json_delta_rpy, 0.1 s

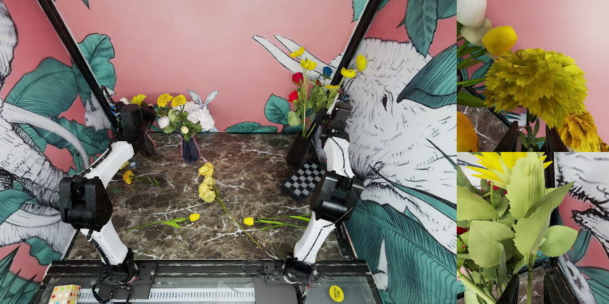R 574 -494 321, 93 -23 -28, -30 -92 -24, 25. L 573 280 320, 98 3 -22, 20 -57 80, 28. Camera -118 -53 882, 63 -2 -77, 0 -100 2

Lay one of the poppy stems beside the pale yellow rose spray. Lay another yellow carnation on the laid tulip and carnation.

{"right": {"position": {"x": -0.4, "y": 0.3, "z": -0.4}, "grip": 0.21}, "left": {"position": {"x": 2.7, "y": -0.3, "z": -1.1}, "grip": 0.31}}
